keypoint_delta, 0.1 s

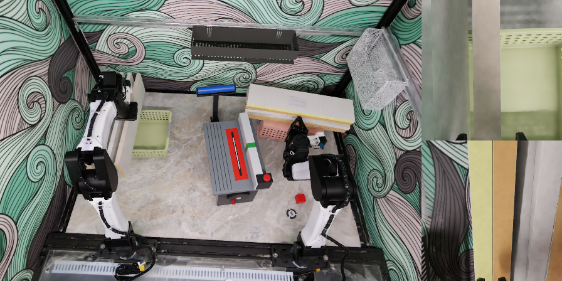R 377 838 605, 31 1 95, -1 100 -1, 9. L -301 813 599, 1 91 42, 100 0 -3, 33. Camera 1000, 2 86 51, 100 -2 0

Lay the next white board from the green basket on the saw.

R503484481479478506480520506 L500498499496500502505500502
